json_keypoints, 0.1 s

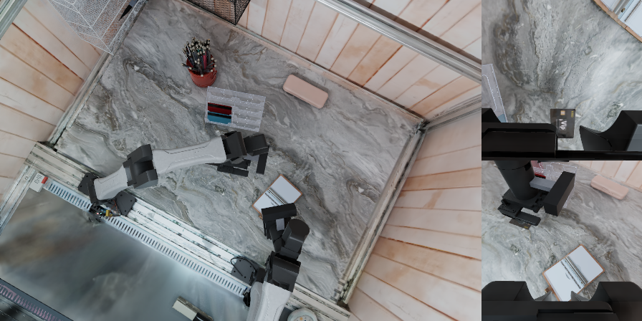R 203 -235 119, 54 44 -72, 63 -78 -1, 31. L 305 1 51, 1 -2 -100, -96 -29 0, 68. Camera 188 -124 1182, 12 6 -99, 47 -88 0
{"right": {"points": [138.6, -287.3, 205.1, 187.0, -214.9, 118.8, 218.8, -254.4, 118.3]}, "left": {"points": [304.4, 3.1, 170.7, 263.1, -11.4, 50.6, 347.6, 13.8, 50.9]}}

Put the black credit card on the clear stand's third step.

{"right": {"points": [138.6, -287.3, 204.9, 187.1, -215.1, 118.6, 218.6, -254.2, 118.2]}, "left": {"points": [301.8, 1.2, 155.4, 257.7, -9.4, 35.8, 342.5, 15.1, 34.9]}}
